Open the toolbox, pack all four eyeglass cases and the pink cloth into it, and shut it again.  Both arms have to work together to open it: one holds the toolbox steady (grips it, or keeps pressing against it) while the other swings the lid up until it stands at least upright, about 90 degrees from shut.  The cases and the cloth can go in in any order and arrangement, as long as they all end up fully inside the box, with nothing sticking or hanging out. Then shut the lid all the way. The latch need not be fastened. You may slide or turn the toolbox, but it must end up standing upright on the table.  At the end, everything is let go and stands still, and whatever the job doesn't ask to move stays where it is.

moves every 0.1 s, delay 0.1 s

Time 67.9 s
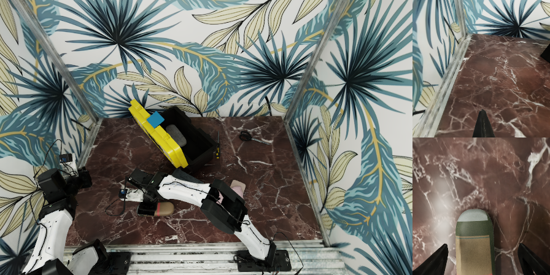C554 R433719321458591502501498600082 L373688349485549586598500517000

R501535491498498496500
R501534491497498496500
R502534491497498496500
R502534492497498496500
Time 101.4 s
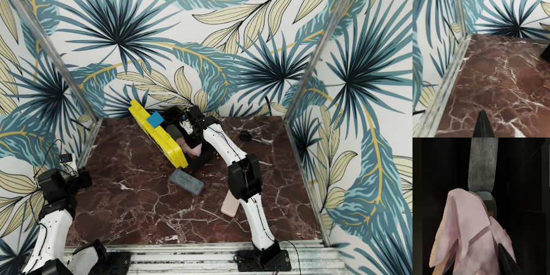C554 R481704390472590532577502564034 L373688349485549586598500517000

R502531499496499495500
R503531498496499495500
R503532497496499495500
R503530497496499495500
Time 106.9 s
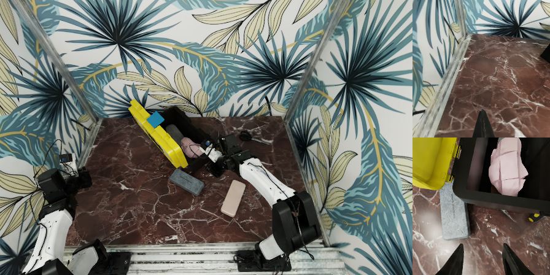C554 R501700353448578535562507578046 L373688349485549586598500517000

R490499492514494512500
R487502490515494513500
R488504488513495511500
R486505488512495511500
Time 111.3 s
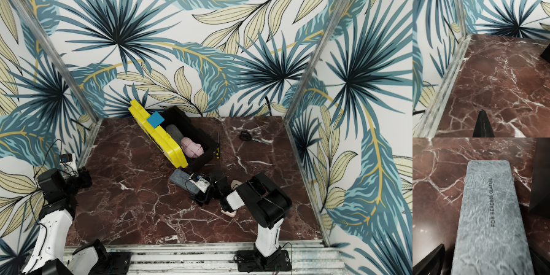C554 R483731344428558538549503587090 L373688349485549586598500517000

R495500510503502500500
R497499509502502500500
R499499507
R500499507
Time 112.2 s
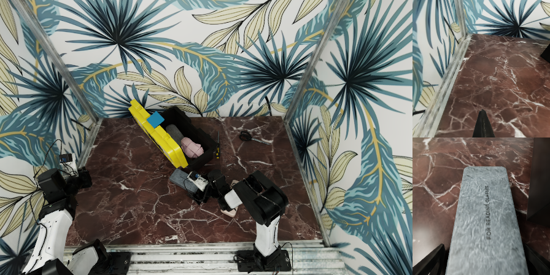C554 R482731347428557540550501587090 L373688349485549586598500517000

hold
hold
hold
hold
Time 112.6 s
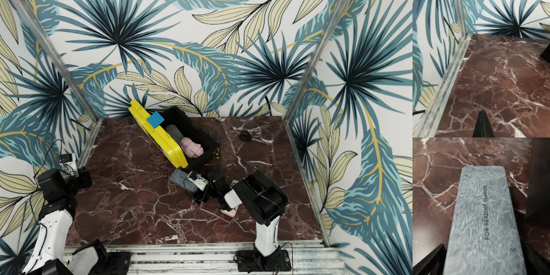C554 R482731347429557541550501587090 L373688349485549586598500517000

R500500500500500500493
R500500500500500500493
R500500500500500500486
R500500500500500500486
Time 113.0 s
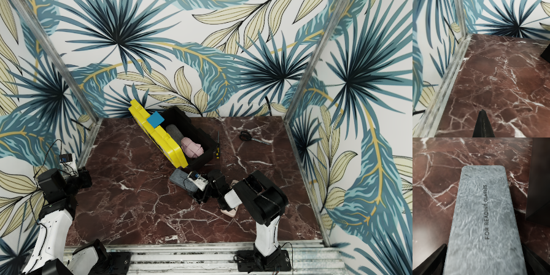C554 R482731347429557540550501587079 L373688349485549586598500517000

R500500500500500500486
R500500500500500500486
R500500500500500500486
R500500500500500500486
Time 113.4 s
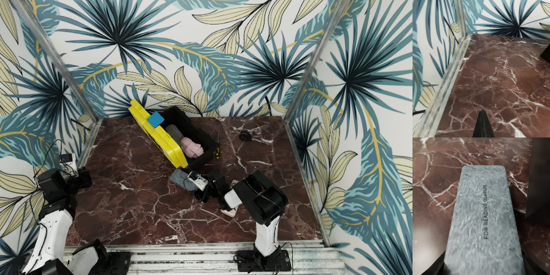C554 R482731347429557541550501587065 L373688349485549586598500517000

R500500500500500500493
R500500500500500500493
R500500500500500500493
hold
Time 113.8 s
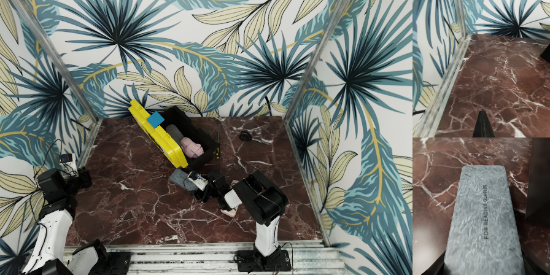C554 R482731347429557541550501587065 L373688349485549586598500517000

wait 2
R500494500
R500489500
R500480500
R500471500
R503466493
R505465487503499502490
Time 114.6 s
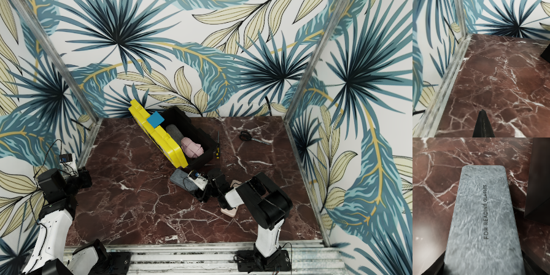C554 R483727346430560539550502586065 L373688349485549586598500517000

R511469477503499501490
R516476467
R519480464
R520480466
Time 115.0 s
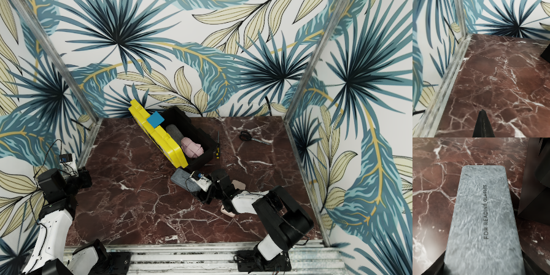C554 R487718338430558540550501587065 L373688349485549586598500517000

R521480471
R522481473
R524481476
R526482478500500500490
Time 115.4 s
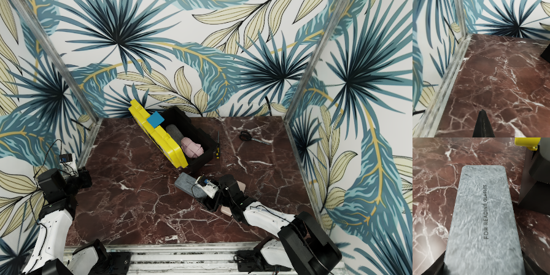C554 R493711330429557542551500586065 L373688349485549586598500517000

R529479481
R531477482499499501490
R535470490499500501490
R536461497500500502490
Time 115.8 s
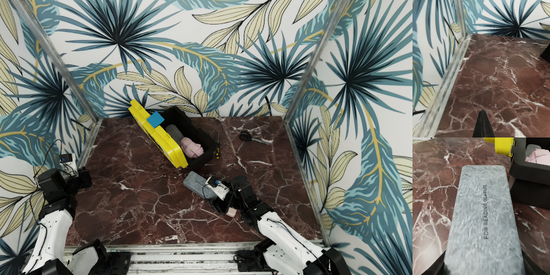C554 R505703328432557546556500583065 L373688349485549586598500517000

R531451512501501502490
R526448521502500503490
R515452531501500503490
R507456539501500503490
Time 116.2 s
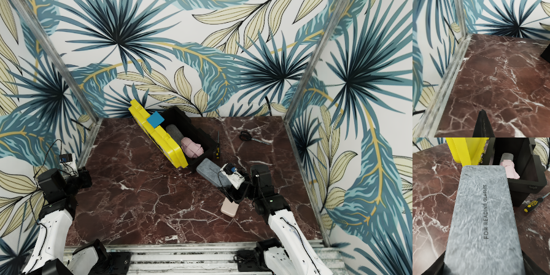C554 R517687338436555553564500577065 L373688349485549586598500517000

R495465538501499502490
R489470536503500502490
R486472535504501502490
R489478525504501502490
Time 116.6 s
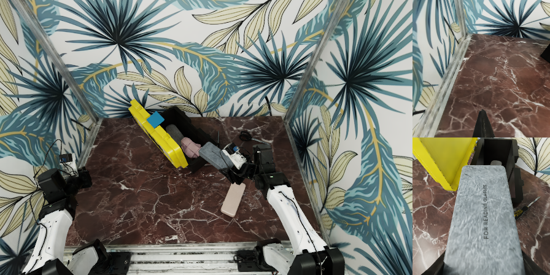C554 R515681351436557552565503576065 L373688349485549586598500517000

R485479528504502501490
R482479531505503501490
R476478539505503501490
R483480530506503502490
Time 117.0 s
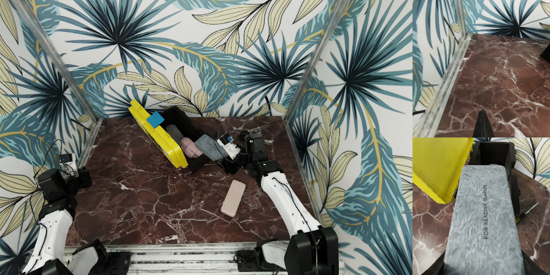C554 R510679360438559552566504575065 L373688349485549586598500517000

R483482530506504502490
R480482531506504501490
R473482538505504501490
R470485541505504501490
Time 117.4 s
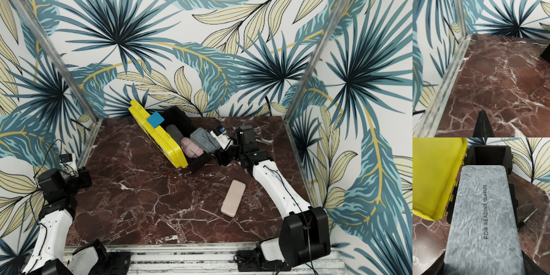C554 R503679368440560553568504573065 L373688349485549586598500517000

R471488540505504501490
R471489538505504501490
R471492537505505501490
R469493536505505501490
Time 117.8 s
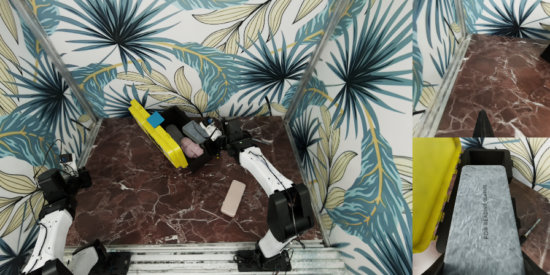C554 R494681380443562554570504571065 L373688349485549586598500517000

R469495535505504501490
R469498534505504501490
R470499533505505501490
R472499530505505501490
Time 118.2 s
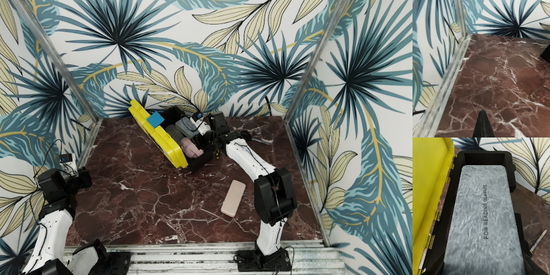C554 R485686389446564554573503569065 L373688349485549586598500517000

R478494524505504501490
R482492521505503502490
R485491518505503502490
R485492517505502502490
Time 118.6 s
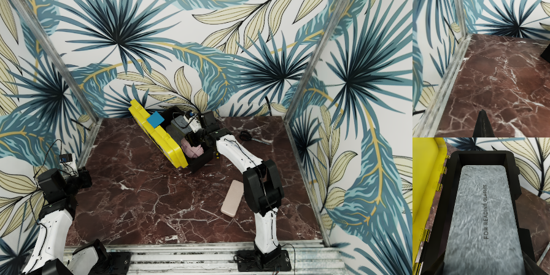C554 R479689395449565556575502566065 L373688349485549586598500517000

R485494513504501501490
R486494511504501502490
R488492510504501502490
R489491509504501502490
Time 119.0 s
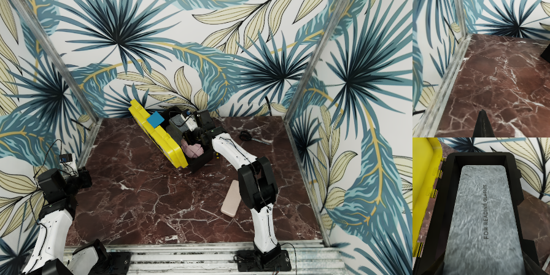C554 R476692397450566556576502565065 L373688349485549586598500517000

R489490510504501502490
R489491509504501502490
R489492508504501501490
R491491506504500501490
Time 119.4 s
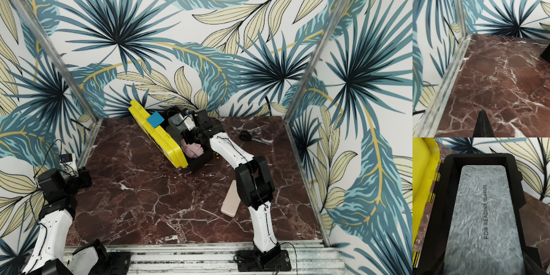C554 R474693400451565557577501564065 L373688349485549586598500517000

R493490504504500502490
R495488503504500502490
R495487504504500502490
R495488503504500502490
R495487503504500502490
R495488503504500502490
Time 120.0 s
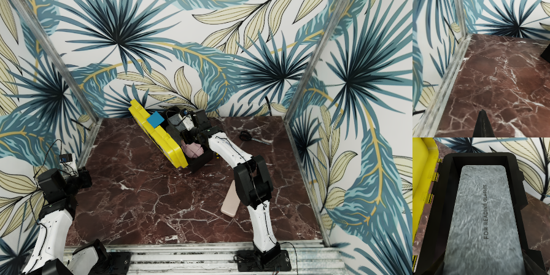C554 R474694400451566557577501564065 L373688349485549586598500517000

R496488504504500502490
R497489504503500502490
R499492503
R500495501
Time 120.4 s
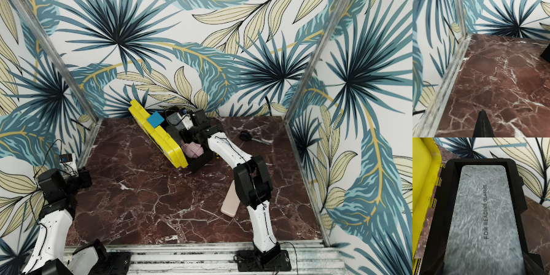C554 R472691401450563559577500564065 L373688349485549586598500517000

hold
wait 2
R495505505
R488510511499499499490
R484514514
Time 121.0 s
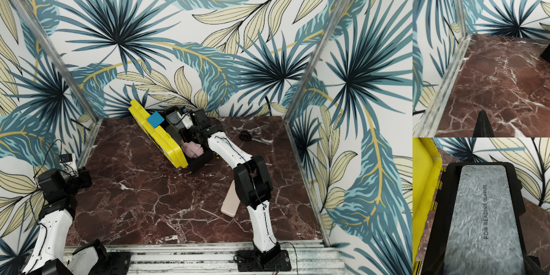C554 R471689403449561560577500564065 L373688349485549586598500517000

R484523512497499498490
R487532507494499496490
R489532508494500496490
R490533509495500496490
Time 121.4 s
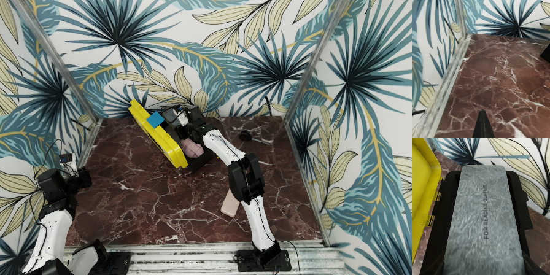C554 R466693407448561560576500565065 L373688349485549586598500517000

R490534508495500496490
R490539508495500496490
R490542507494500496490
R493537504495500497490
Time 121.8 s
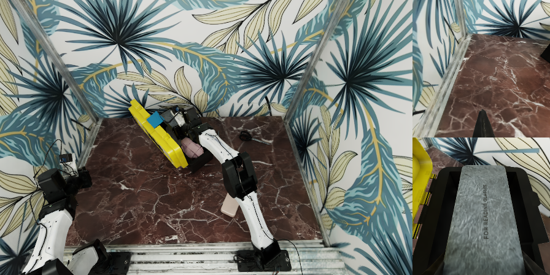C554 R462700412449563559576500565065 L373688349485549586598500517000

R496534501495500497490
R498529500496500497490
R497526502497500498490
R496524502497500498490
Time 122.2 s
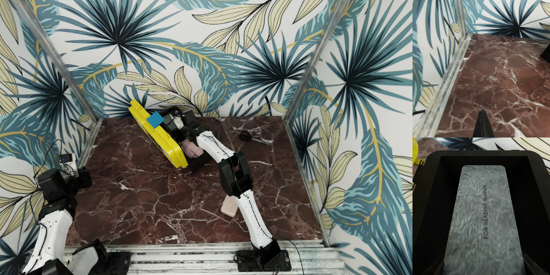C554 R461707412451565557576500565065 L373688349485549586598500517000

R497523501
R497521500
R498520500
R497522500
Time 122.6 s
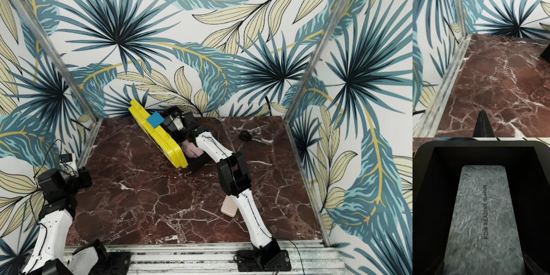C554 R461710413451566557576501565065 L373688349485549586598500517000

R497524500
R497524500
R498523499498500498490
R499523498497500498490
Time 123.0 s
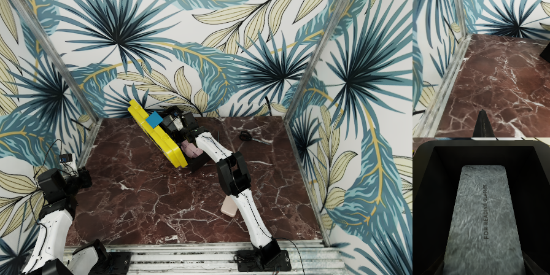C554 R460710414450565558576500565065 L373688349485549586598500517000

R499522497497500498490
R499522497497500498490
R499522497497500497490
R500521497497500497490
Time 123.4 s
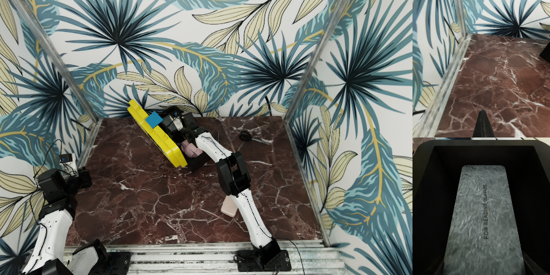C554 R460711414450565558576500565065 L373688349485549586598500517000

R500518496496500497490
R501508497
R502496499
R502493500
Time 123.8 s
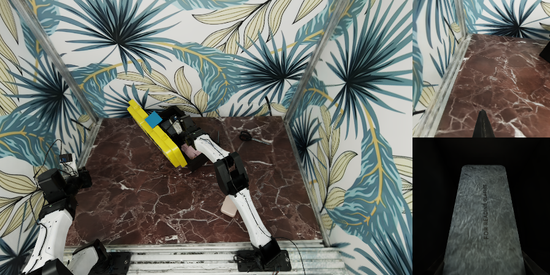C554 R460718413452568556576500565065 L373688349485549586598500517000

R502493500
R502493500
R502493500
R501494501
